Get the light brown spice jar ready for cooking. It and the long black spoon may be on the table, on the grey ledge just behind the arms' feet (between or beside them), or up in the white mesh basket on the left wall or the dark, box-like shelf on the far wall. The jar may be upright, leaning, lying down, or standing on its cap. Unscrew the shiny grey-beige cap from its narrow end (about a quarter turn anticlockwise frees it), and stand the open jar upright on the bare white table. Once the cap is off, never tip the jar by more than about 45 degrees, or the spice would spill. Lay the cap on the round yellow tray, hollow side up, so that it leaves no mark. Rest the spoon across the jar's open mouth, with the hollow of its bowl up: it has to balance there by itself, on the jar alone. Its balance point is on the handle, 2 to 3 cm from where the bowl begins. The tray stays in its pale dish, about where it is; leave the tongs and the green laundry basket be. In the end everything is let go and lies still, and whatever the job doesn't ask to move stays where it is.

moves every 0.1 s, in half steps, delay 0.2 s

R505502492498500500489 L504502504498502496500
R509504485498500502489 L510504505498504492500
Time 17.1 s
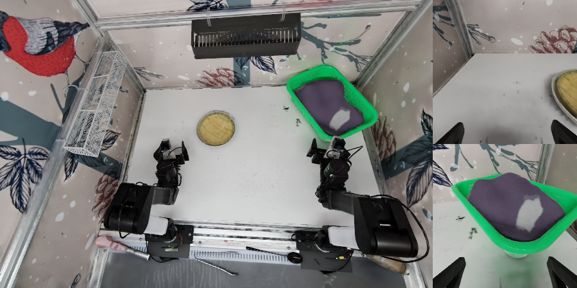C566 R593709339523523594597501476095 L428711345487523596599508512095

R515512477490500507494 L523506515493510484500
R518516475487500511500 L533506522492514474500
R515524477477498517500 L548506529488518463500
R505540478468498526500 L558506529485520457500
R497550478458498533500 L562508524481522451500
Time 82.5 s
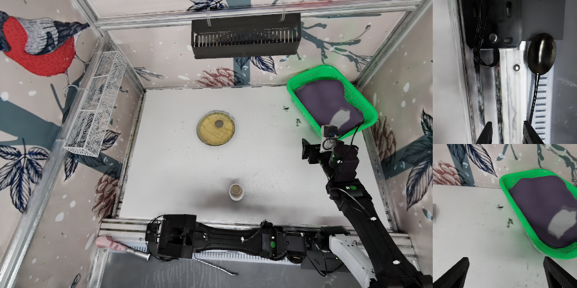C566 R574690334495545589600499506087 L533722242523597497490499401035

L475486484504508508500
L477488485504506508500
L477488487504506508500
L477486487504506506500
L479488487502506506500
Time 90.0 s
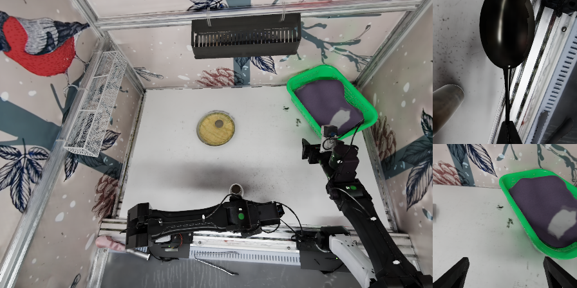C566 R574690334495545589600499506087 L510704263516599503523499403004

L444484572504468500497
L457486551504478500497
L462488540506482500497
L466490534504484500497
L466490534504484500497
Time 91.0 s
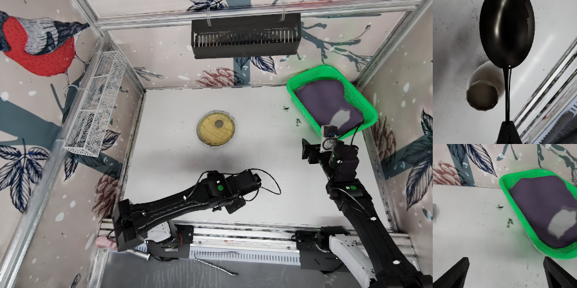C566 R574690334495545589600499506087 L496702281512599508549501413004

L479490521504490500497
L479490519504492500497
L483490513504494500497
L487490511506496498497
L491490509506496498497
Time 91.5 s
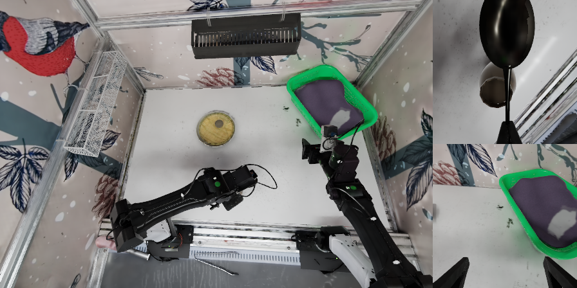C566 R574690334495545589600499506087 L494702284511599508553501415004

L490490507506498498497
L493488508506498498497
L493488508504498498497
L494490506
L494494504
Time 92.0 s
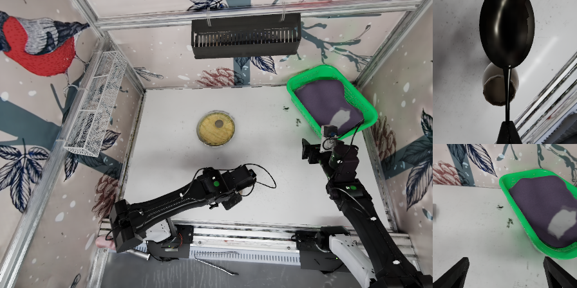C566 R574690334495545589600499506087 L493702284511599509553502415004

L498498502
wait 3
L500504500
L498506500
L496514500
L496520502500500498497
L500516502
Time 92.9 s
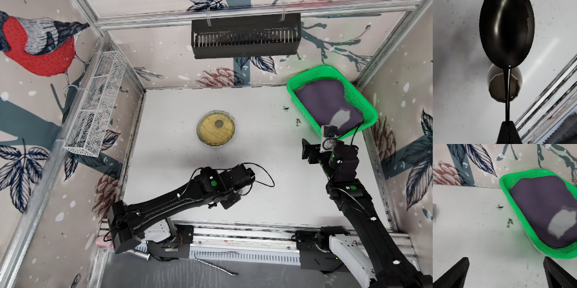C566 R574690334495545589600499506087 L492702285511599510554503416004

L504514504502502494497
L508512504502502492497
L506514504502502494497
L508510504500502494497
L510508501500502494497
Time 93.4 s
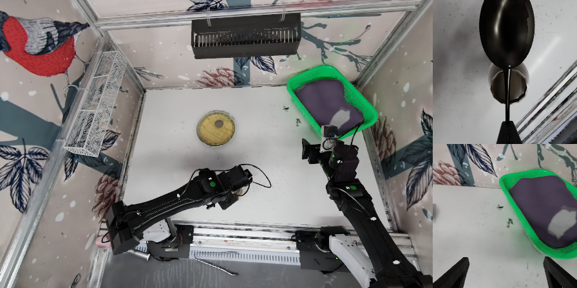C566 R574690334495545589600499506087 L490705285510599510554503416004

L510508501500502494497
L510506499500502494497
L510502499
L508500500
L508500498
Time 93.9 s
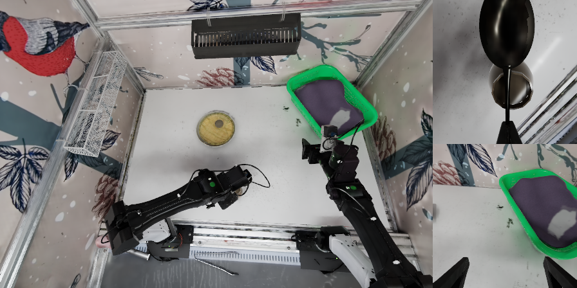C566 R574690334495545589600499506087 L490707285511599511554503416004

L508500498
L508502498
L506500498
L504500498
hold
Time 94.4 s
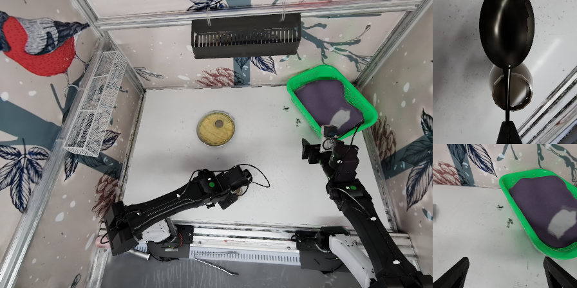C566 R574690334495545589600499506087 L490707286512599511554503416004

hold
hold
hold
L500500500500500500527
L500500500500500500527
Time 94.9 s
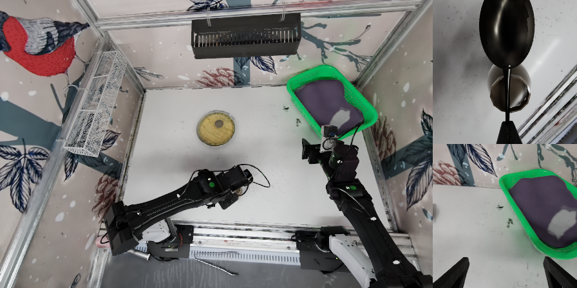C566 R574690334495545589600499506087 L490707286513599511554502416004

L500500500500500500519
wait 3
L498496498
L498488498
L496470496
L496452496
L496430496
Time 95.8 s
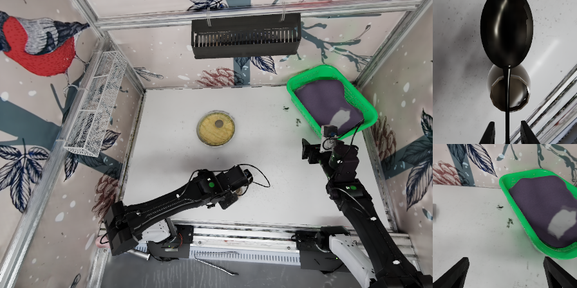C566 R574690334495545589600499506087 L490707286513599511554502416029

L494418494
L487424491
L481432489
L481452489496498506500
L483466491496498506500
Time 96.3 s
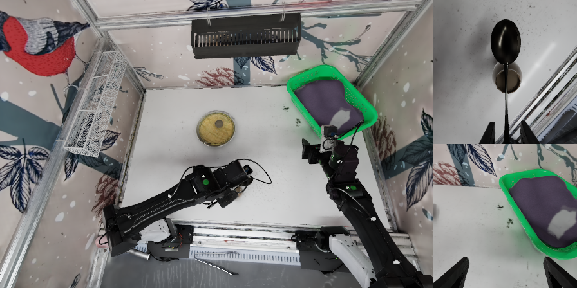C566 R574690334495545589600499506087 L491694286516598512554502416029

L488480493498500506500
L492490495
L494492496
L498492498
L500492498
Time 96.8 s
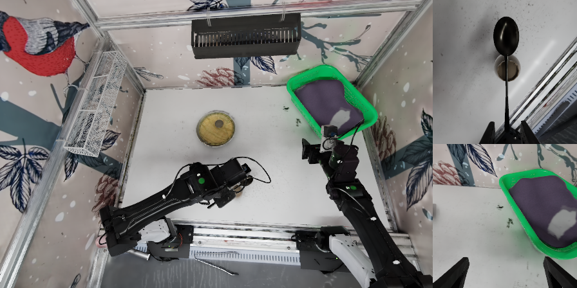C566 R574690334495545589600499506087 L489689285514598511554502416029

L500492500
L502494500
hold
hold
hold
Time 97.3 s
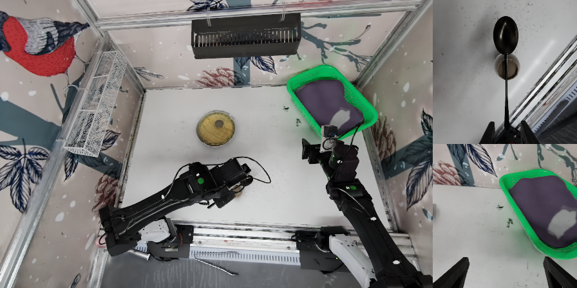C566 R574690334495545589600499506087 L489688285514598511554502416029

hold
hold
hold
hold
hold
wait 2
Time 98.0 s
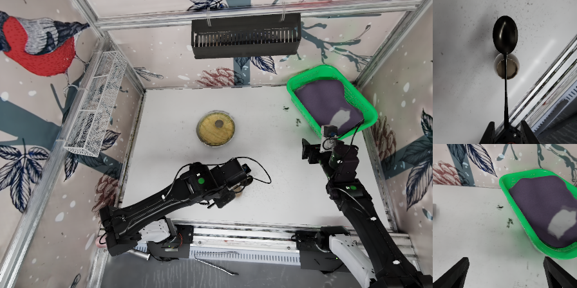C566 R574690334495545589600499506087 L489688284513599511554502416029

hold
hold
hold
hold
hold
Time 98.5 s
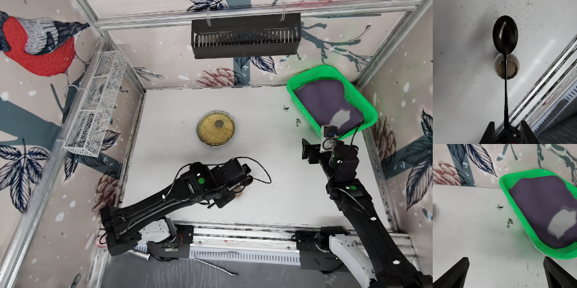C566 R574690334495545589600499506087 L489688284513599510554502416029

done
